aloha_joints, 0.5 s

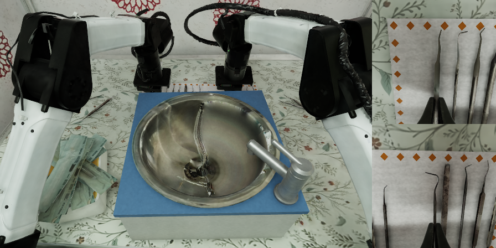R joints 24 145 131 -66 5 24, 499 -103 35, 23 -2 -97, -2 -100 1, 3. L joints -20 142 123 -59 -5 -19, 501 130 28, 23 0 -97, -3 -100 -1, 5. Camera -71 13 486, 70 3 -72, 3 -100 -2
[-0.357, 2.481, 2.141, -1.023, -0.089, -0.326, 0.06, 0.414, 2.536, 2.291, -1.155, 0.079, 0.419, 0.03]

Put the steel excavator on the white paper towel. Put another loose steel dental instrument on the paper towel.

[-0.357, 2.455, 2.079, -0.939, -0.095, -0.325, 0.00, 0.429, 2.529, 2.238, -1.061, 0.111, 0.451, 0.00]
